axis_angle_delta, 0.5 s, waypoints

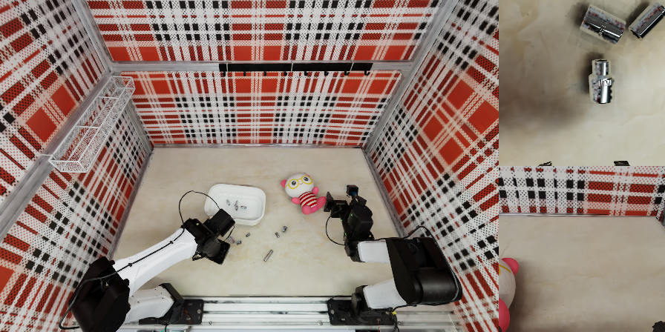R 379 -306 116, 97 -6 -22, -5 -100 4, 87. L 171 167 58, 14 -7 -99, -40 -91 1, 34. Camera -114 51 886, 64 0 -77, 0 -100 0

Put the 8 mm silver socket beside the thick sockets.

right position: 0.0 0.0 0.0
left position: 1.6 -2.1 0.5; rotation: -0.15 -0.88 0.45 4.9; gripper: 3.4
